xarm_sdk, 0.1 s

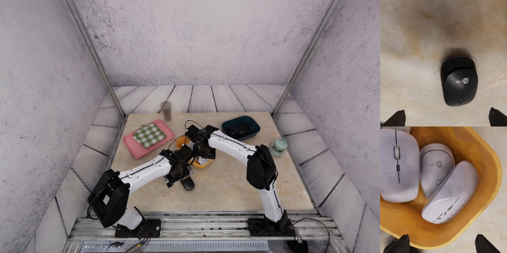R 328 -12 108, 19 -6 -98, -14 -99 4, 66. L 211 116 88, 12 -9 -99, 46 -88 14, 85. Camera -124 63 885, 65 0 -76, -1 -100 -1
right.set_servo_cartesian([327.6, -11.8, 108.0, 177.8, -11.1, -7.7])
right.set_gripper_position(659)
left.set_servo_cartesian([211.5, 116.4, 88.5, 172.1, -3.6, 28.0])
left.set_gripper_position(842)

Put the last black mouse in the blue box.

right.set_servo_cartesian([298.9, 13.2, 105.5, 179.4, -16.4, 2.3])
right.set_gripper_position(646)
left.set_servo_cartesian([223.3, 158.1, 91.5, 167.2, -14.2, 23.8])
left.set_gripper_position(850)
